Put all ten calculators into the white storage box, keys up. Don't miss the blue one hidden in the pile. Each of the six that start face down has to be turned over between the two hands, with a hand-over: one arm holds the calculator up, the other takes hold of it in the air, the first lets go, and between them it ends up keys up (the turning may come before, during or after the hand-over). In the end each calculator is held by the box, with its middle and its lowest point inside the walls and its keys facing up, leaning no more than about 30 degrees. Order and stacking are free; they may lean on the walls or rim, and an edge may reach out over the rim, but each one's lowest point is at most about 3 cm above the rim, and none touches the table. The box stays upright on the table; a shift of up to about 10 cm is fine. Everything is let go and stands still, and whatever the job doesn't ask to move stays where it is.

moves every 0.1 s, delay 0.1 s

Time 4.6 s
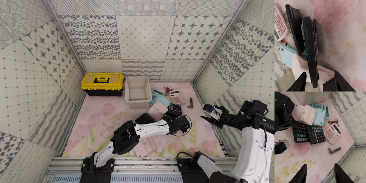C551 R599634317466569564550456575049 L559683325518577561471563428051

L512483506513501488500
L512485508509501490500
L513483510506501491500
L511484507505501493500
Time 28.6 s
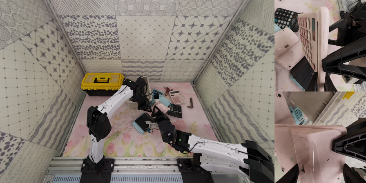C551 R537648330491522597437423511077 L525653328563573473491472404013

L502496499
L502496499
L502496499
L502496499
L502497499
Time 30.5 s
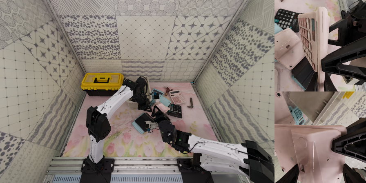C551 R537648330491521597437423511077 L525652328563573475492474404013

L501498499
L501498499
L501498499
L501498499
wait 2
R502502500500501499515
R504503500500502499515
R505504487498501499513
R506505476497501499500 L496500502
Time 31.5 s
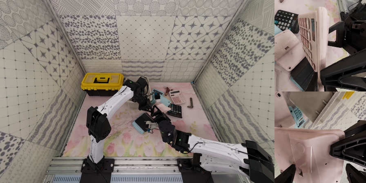C551 R537648330491521597437423511090 L526652328564573474492473404013

R512515464490497508500 L494502502
R521526462483495516500 L492503503501500503490
R532542482474503525500 L487497508508499507490
R534559500466510529500 L481491513514499510490
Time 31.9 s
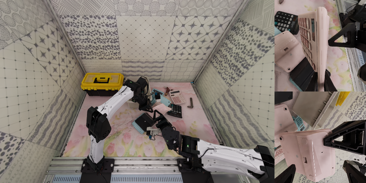C551 R537647319479526594447416512091 L526651327564572474491473404013

R531566516460518529500 L472471518529497512490
R530564520457523530500 L464454518540496513490
R523551517457525532500 L454446526549490512490
R521541516457528532500 L449442533553486510490
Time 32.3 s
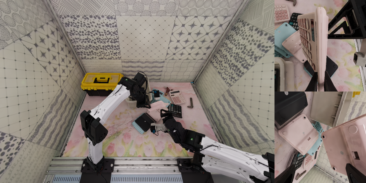C551 R547660325484552584478415548091 L520641331560580495495497400013

R517531514459530533500 L444467554549478512490
R516528513459532533500 L444494572543472515490
R517527512459534532500 L446525588531470522490
R517525512459535531500 L446541594523470528490
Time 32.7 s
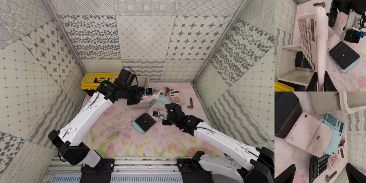C551 R553666335487574566522438575091 L506626337554575538508541409013

R515526516461534529500 L456546591512476533490
R513528518464534527500 L464553585502481537490
R510533514472526519500 L477550579497487535490
R508536509478519512500 L482546569495491533490
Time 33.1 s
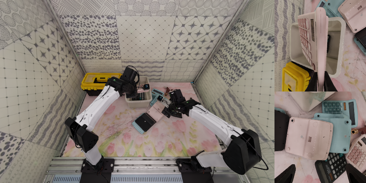C551 R557670346483587545561474575091 L498638361525582552512551415013

R506528499485511507500 L485539551497493525490
R505518495490507504500 L485536539499494519490
R504509493493504502500 L481529521499495515490
R506508494494504501500 L481519515501495512490
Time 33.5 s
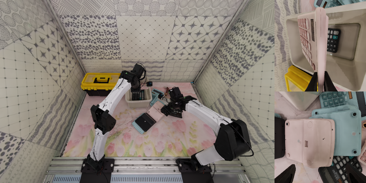C551 R557676349480591537569487571091 L500648376511586550505549413013

R506508494495504500500 L481513513502495510490
R507509494495504500500 L482512513502495509490
R506509495495503500500 L482512513502495509490
R505508495496502499500 L483512513502495509490
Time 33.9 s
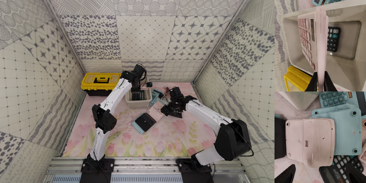C551 R558676348479591536571489570091 L500649376509587549504549413013

R503507496497501499500 L484512512501495508490
R501505497 L488511510501496506490
R501503498 L493507507501498504490
R501503498 L497500503
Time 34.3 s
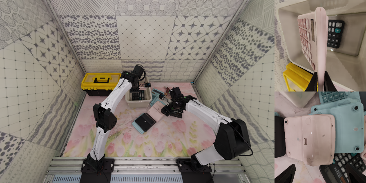C551 R559677348480592534572490569091 L496652379502587550504549413013

R500503498 L500498501
R501503498
R500502499
hold
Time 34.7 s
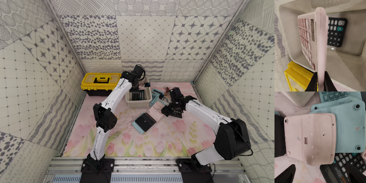C551 R559678347480592533572490569091 L495652380500586551504551414013

L501500498
L501499499
L501498499
L501497499
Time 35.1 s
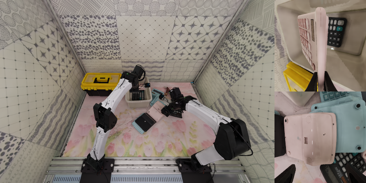C551 R559678347481592533572490569091 L495653380500586550504550414013

L501497499
L501497499
L501497499
L501497499
L501497499
L501497499
L501497499
R497505505502501500500 L503503506503500499490
R493511509504503500500 L505509513505499498490
R492516510504502500500 L503523514505499498490
R491517510503501500500 L502530513505499498490
R492511509 L500526511505499498490
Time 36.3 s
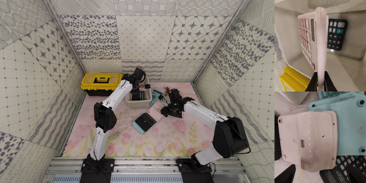C551 R559683348482592534573489567091 L496660381500586550504550414013

R493507508 L499518510506499498490
R494505505 L498510510506499498490
R495504503 L496506508506499498490
R495504502 L495505507505498498490
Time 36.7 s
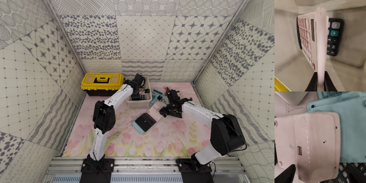C551 R558686350482592535573489567091 L496671381500587550503550413013

R495503502 L495503506504498499490
R496503502500500501500 L495502505503498500490
R496503501 L495501504502499500490
R497503500 L494502502
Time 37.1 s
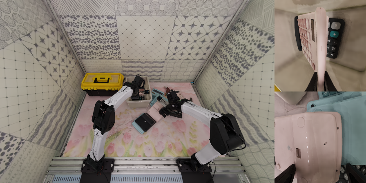C551 R558687350482592536573488567091 L496674381501586551504551414013

R497504499 L493504500500499501490
R497505499499499500500 L493503499
R498506499 L493503499499498501490
R498506498 L492502500
